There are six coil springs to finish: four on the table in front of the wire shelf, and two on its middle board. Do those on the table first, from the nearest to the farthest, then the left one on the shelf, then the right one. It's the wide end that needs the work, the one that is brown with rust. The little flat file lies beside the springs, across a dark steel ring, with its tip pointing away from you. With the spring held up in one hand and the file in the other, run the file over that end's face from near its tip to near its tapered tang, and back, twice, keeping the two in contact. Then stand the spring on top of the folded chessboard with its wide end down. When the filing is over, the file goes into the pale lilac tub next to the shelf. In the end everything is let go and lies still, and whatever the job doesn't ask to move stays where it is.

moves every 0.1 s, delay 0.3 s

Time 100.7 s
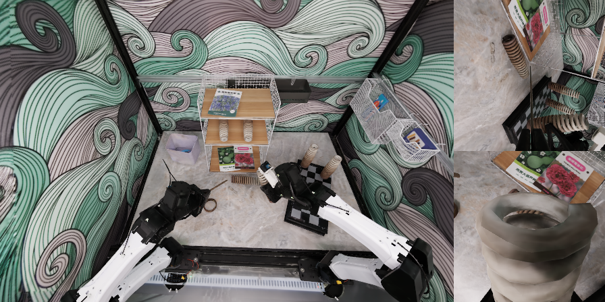C551 R537673344464574557579493560047 L480664333553555564530417546003

R495428515523507525490 L521491500507506492498
R492435516521505521490 L510489503505502494498
R497431514523508525490 L521493500508506492498
R503422512526511530490 L534497496510512490498
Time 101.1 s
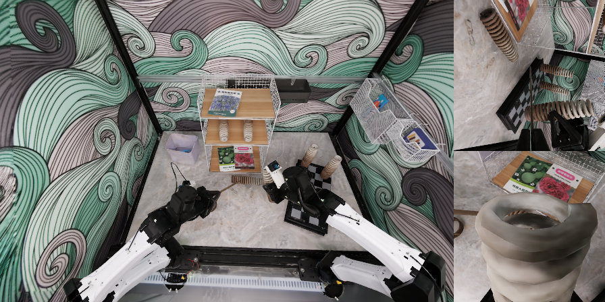C551 R539668344460566564584500554047 L489664332565546561529411536003

R503422512526510528490 L530499496509510491498
R499422513525508525490 L520495499507506493498
R495428514523505521490 L509488501506503494498
R495435513521504519490 L506489500505502495498
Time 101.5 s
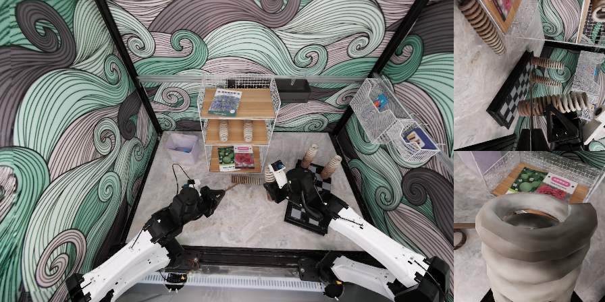C551 R540666344459560568587504549047 L495664331571539559526408530003

R500428511523506523490 L515495493507507494498
R503421510526509527490 L523498489509510492498
R502425509525508525490 L520499490508509493498
R503429509523508524490 L519495491509508493498
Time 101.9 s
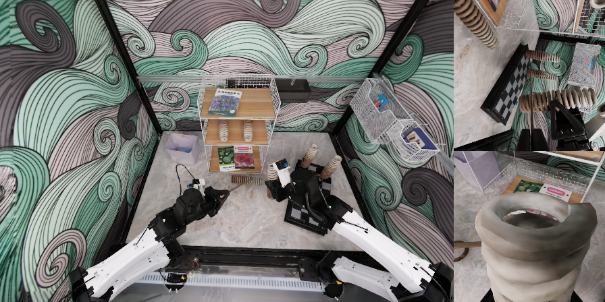C551 R540662344458555572589507546047 L498663332574534558523406526003

R500438509520506520490 L519489494509507493498
R499445508518504518490 L519490495508507494498
R498448507518503516490 L517492496507506495498
R498448507518502515490 L514492496506505495498
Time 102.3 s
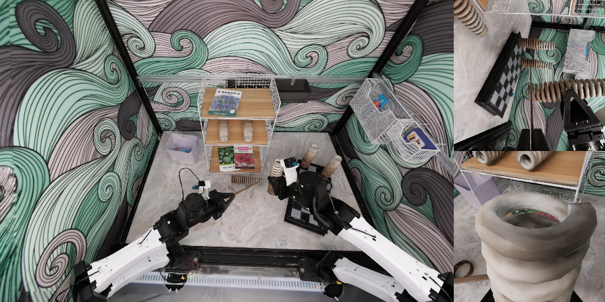C551 R542655345458544579590513541047 L504664329581526553519404519003

R497447506518502514490 L512494495506505495498
R497446506518502514490 L512495495505505496498
R497448506517501514490 L511494495505504496498
R496455507515500512490 L511494495505504497498
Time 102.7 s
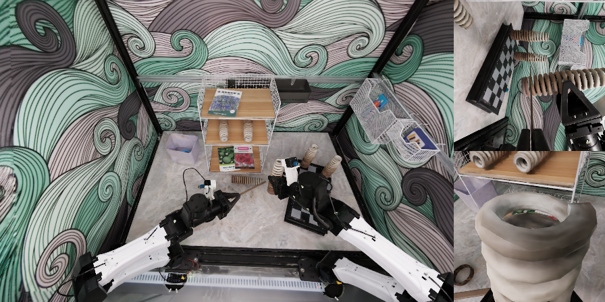C551 R543655345458543580591515539047 L509663328584522550517402514003

R495464507512500510490 L508495496504504497498
R494472506510500508490 L505497497503503498498
R494475505508499507490 L504498495503503499498
R495478505507500506490 L504499494502504499498
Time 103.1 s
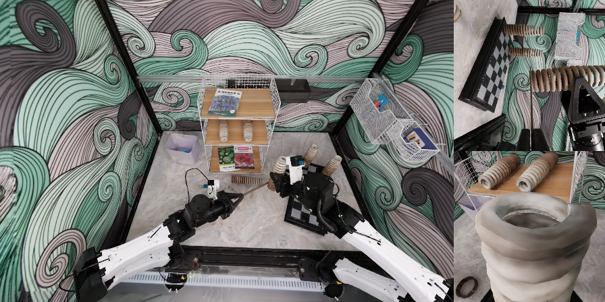C551 R543648345457534584590517539047 L511662327586518548514402511003

R496481504506499505490 L504501493502504500498
R496484503505499504490 L504502493501505500498
R498491502503499502490 L502502496
R498499500
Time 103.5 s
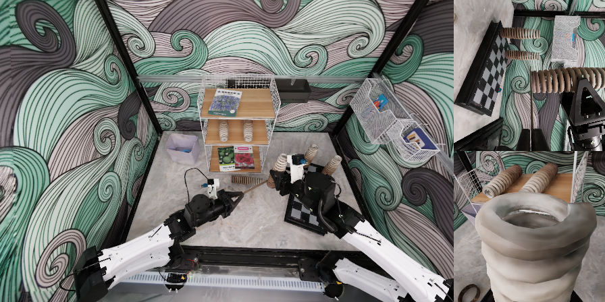C551 R543644347456527586590519540047 L512661327586516548513401510003

R499505500
R499507499497499498490 L499500502
R500507499498500498490
R500506499
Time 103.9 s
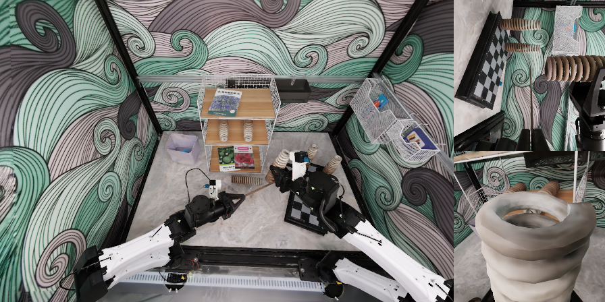C551 R542640347455522587589520541047 L513662326588516545513401509003

R501505499
R501505499
R501505499
R501505499
R501503499
R500502500
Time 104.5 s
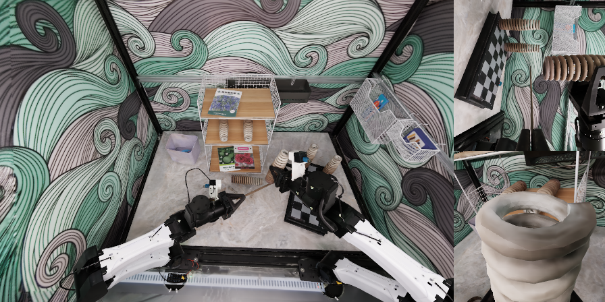C551 R542641347455523586589520541047 L513662326588515545513401508003

hold
hold
hold
L501494502
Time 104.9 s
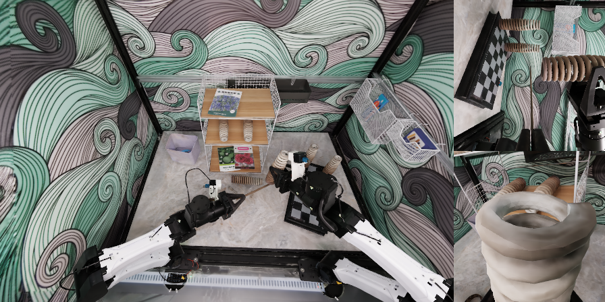C551 R542641347456524586589520540047 L513662326588515545513401508003

L502488504501500499498
L503481504
L503472504
L501474503
L500483502
L499491501
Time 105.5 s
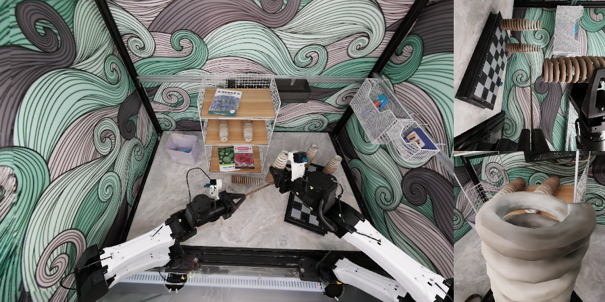C551 R542641347456524586589520540047 L513661327588516545513401509003

L500491501
L499490501
L500490501
L500492501
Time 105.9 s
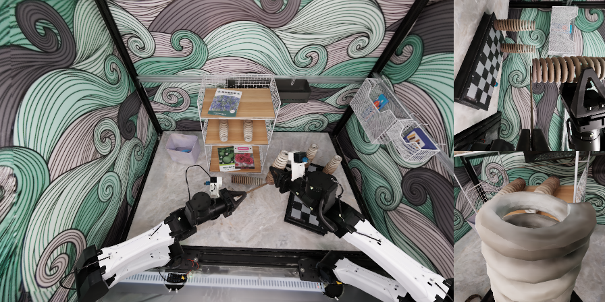C551 R542641347456524586589520540047 L514658327588515546513401508003

L500493500
L500493500
L500494500
L500494500
